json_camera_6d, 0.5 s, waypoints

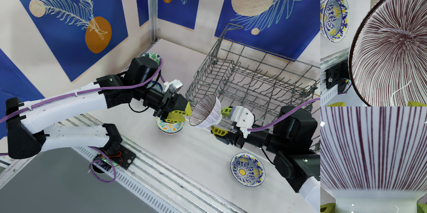R 178 44 535, -75 -31 58, 49 -85 19, 47. L 78 30 539, 88 48 6, 32 -48 -82, 38. Camera 707, -1 -58 -82
{"right": {"position": [0.178, 0.044, 0.535], "rotation": [-0.440, -0.428, -0.790, 0.493, -0.850, 0.186], "gripper": 0.047}, "left": {"position": [0.078, 0.030, 0.539], "rotation": [0.360, -0.736, 0.573, 0.320, -0.479, -0.817], "gripper": 0.038}}

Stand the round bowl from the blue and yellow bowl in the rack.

{"right": {"position": [0.352, -0.031, 0.522], "rotation": [-0.784, -0.449, -0.429, 0.413, -0.893, 0.181], "gripper": 0.001}, "left": {"position": [0.169, 0.110, 0.557], "rotation": [0.120, -0.779, 0.615, 0.786, -0.304, -0.539], "gripper": 0.038}}
